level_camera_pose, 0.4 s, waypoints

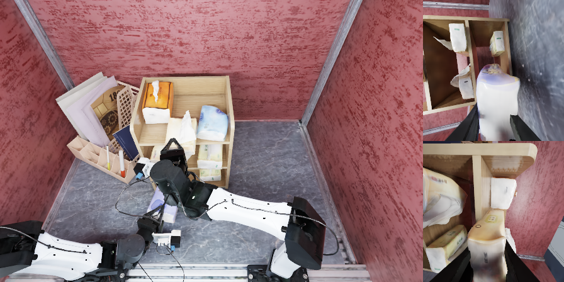R -118 559 442, -14 11 98, -7 -99 10, 42. L -180 781 322, 38 20 90, -9 98 -18, 36. Camera 905, 0 77 64, 100 0 0
R470640360486511598493401510042 L455695331538520590491598482036

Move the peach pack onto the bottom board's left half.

R475633333473508596496400508036 L455687330541519589491598483031
